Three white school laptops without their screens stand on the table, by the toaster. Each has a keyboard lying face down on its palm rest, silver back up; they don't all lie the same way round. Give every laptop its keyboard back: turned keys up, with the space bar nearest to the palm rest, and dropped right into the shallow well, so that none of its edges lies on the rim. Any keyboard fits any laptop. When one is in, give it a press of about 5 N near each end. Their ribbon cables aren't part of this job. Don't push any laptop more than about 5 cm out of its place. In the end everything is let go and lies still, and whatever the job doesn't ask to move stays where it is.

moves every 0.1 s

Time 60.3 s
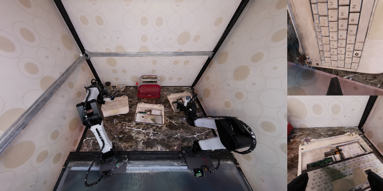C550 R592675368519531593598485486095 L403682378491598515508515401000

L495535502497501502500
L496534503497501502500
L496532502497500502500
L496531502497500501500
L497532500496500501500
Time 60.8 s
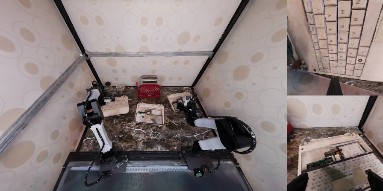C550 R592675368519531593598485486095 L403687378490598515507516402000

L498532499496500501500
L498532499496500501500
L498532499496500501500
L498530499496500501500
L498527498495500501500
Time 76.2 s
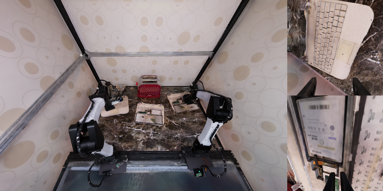C550 R603685387499593537527536411010 L431665361497593537529536411060

R503473477521500505509
R503486477516499504505
R503494477517499504510
R502498477519498504510
R500501476516498504505
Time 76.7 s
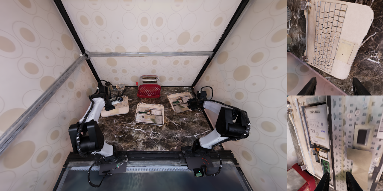C550 R606680371497584555522554419026 L431665361497593537529536411060

R503497479518498503509
R502495484520497503509
R501499480518497503505
R499498489514497503500
R498497494513497502500
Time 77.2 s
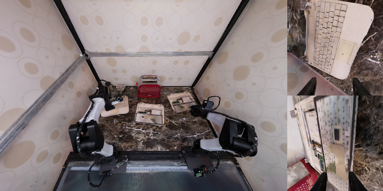C550 R608680360496573569519568429034 L431665361497593537529536411060

R499498495512497502500
R499501491510497502500
R499501492509497502500
R497500495508497502500
R497500495507497502500
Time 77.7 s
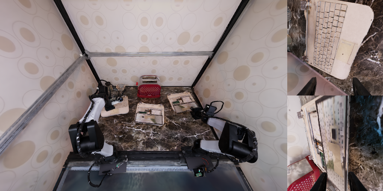C550 R610680356495566575518575436034 L431665361497593537529536411060

R497501495507497502500
R497501494507497501500
R497502494506497501500
R496500497505497501500
R497499500504497501500
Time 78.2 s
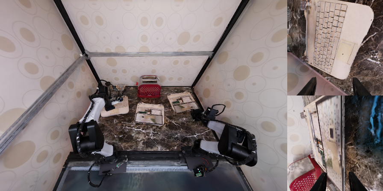C550 R610680353494562578517578440034 L431665361497593537529536411060

R496500501503497501500
R496501500502497501500
R496502500501497501500
R496503499
R497503499
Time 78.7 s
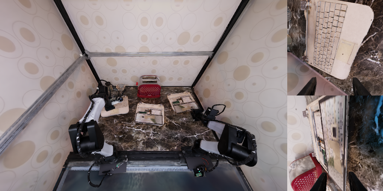C550 R610680353493560580518579442034 L431665361497593537529536411060

R497503499
R498503500
R499503500
R499503500
R500502499
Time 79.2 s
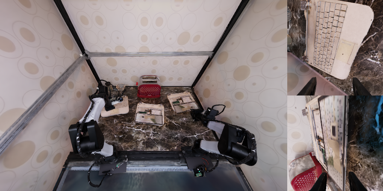C550 R609680353492560580518580442034 L431665361497593537529536411060

hold
hold
R498510506502498500500
R497518511504496500500
R497521514506495499500
R499508514507496498500
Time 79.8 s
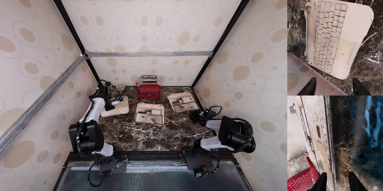C550 R608689354488561578517579441034 L431665361497593537529536411060

R500495519509497497500
R499491521508498497500
R498495519506498498500
R499496518504499498500
R502495518504501498500
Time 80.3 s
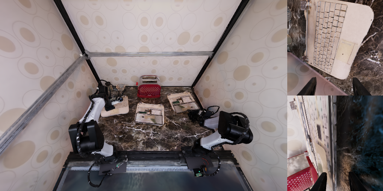C550 R607690358486558580521581445034 L431665361497593537529536411060

R502494518504501499500
R503496517503502499500
R503497516503502499500
R503496514502502499500
R503495511502502499500
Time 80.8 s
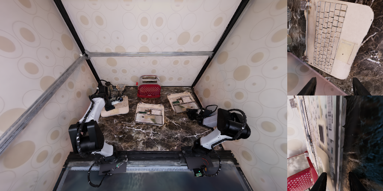C550 R606691361486557581522582447034 L431665361497593537529536411060

R504493509502502499500
R503494508
R503495508
R503495508
R503496506
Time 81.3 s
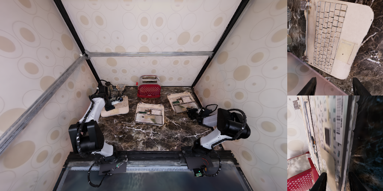C550 R607690362487556582522582448034 L431665361497593537529536411060

R502498503
hold
hold
hold
hold
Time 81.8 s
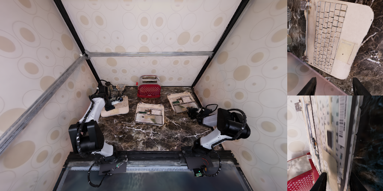C550 R607690363488556582521582447034 L431665361497593537529536411060

R500499499500500500480
R500498498500500500480
R500492496500500500476
R500486495500500500484
R499485491497500500489
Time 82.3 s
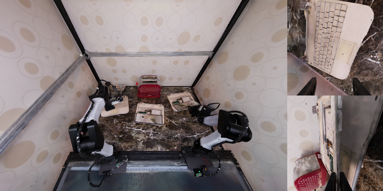C550 R608681366488547587522587456005 L431665361497593537529536411060

R497500482490500501500
R495505483488500502500
R496499490490500501500
R496495492492500501500
R497490493494499500498
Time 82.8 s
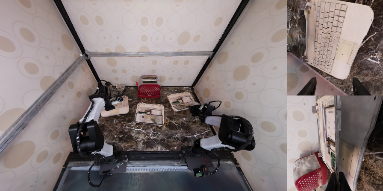C550 R607678364489554584521584449004 L431665361497593537529536411060

R497491493496499500498
R498494495
R499496497
R499496497
R499496497
